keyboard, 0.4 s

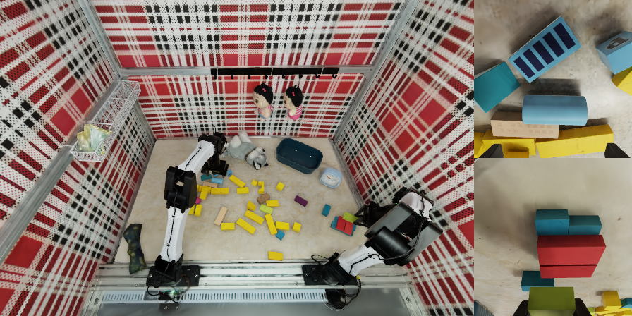R 506 803 313, -35 92 20, -49 0 -87, 29. L -110 817 550, 1 100 0, 99 -1 -16, 74. Camera 888, 0 78 63, 100 1 0

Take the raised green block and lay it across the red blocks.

R> x12
